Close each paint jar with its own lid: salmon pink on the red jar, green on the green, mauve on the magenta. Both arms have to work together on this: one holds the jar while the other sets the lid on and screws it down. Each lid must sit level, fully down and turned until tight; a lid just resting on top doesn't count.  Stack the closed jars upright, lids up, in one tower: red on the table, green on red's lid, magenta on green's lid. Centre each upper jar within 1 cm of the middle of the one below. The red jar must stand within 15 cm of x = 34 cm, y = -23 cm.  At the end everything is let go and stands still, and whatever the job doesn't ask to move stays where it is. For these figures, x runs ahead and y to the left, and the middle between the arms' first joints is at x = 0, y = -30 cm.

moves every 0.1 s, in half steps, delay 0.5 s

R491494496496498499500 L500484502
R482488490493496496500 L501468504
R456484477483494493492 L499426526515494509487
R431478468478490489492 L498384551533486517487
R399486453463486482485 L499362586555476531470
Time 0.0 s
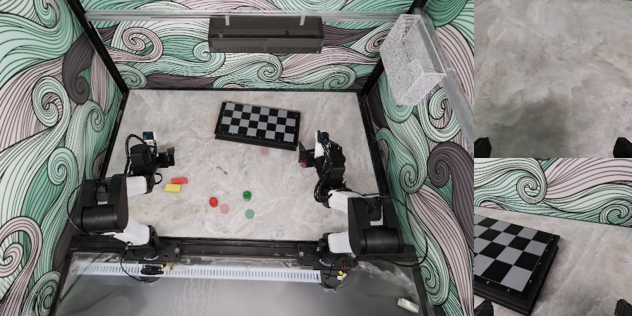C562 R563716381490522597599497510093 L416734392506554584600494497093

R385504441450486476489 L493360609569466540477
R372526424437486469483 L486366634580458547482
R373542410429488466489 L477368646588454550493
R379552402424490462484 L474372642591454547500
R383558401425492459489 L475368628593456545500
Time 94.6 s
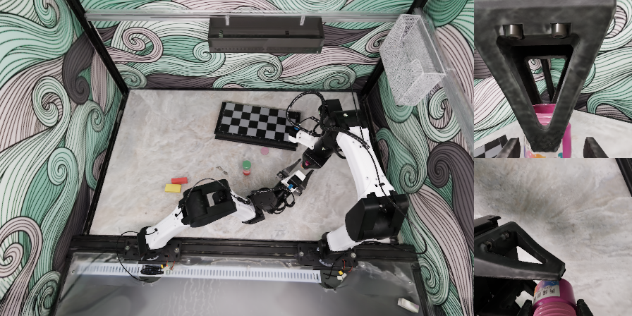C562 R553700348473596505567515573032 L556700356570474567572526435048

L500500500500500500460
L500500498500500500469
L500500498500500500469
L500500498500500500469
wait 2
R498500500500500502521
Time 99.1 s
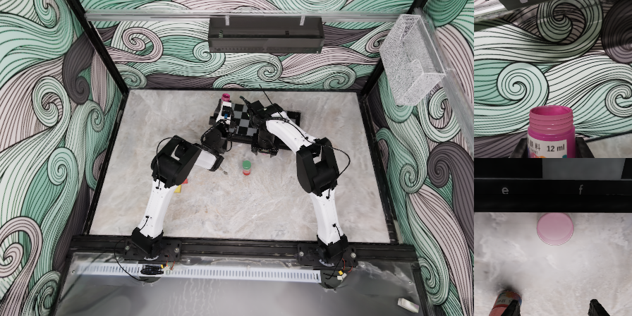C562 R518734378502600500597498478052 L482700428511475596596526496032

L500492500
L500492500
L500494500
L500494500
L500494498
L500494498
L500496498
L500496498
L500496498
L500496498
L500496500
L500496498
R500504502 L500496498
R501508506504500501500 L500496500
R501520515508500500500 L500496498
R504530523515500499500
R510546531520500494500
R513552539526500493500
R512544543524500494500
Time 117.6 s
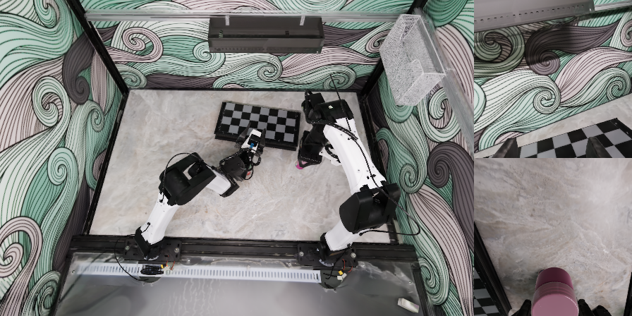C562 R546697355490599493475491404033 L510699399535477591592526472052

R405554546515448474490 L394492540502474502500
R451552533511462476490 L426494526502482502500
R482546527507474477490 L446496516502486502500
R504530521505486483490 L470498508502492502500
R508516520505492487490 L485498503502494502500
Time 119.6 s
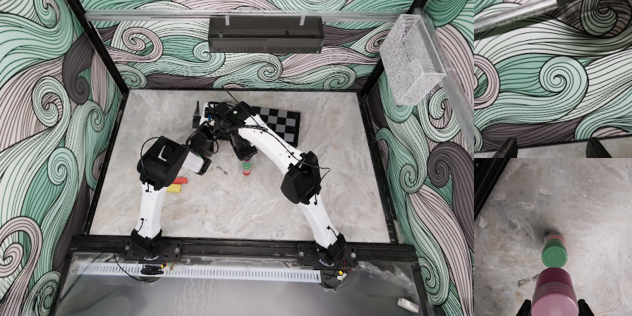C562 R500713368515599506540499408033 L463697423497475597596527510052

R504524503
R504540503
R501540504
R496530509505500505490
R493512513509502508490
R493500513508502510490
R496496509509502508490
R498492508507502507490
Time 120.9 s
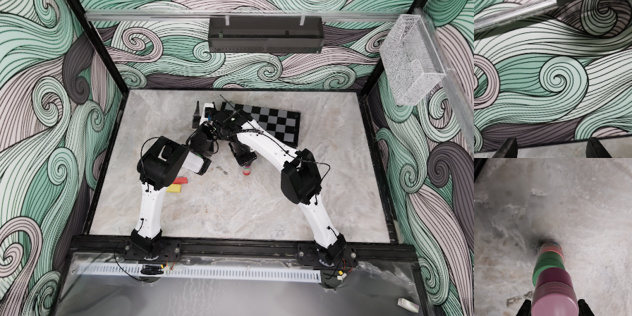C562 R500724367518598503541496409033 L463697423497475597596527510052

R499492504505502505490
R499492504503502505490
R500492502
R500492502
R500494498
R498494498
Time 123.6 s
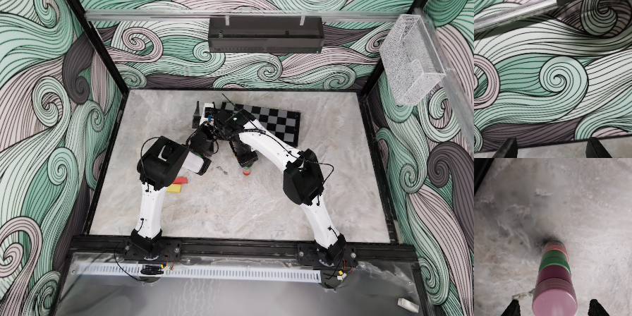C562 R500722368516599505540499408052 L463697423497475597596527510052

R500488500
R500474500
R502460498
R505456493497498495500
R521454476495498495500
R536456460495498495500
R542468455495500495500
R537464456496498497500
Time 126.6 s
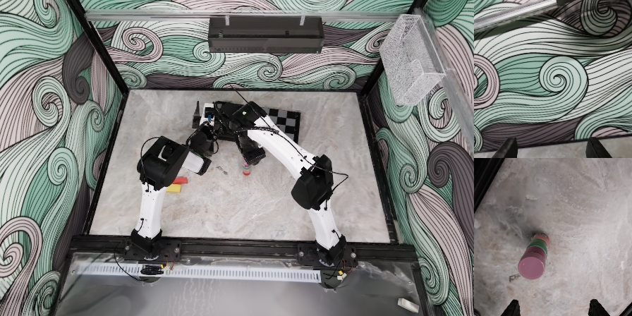C562 R505706363514599506540500409052 L463697423497476597596527510052

done
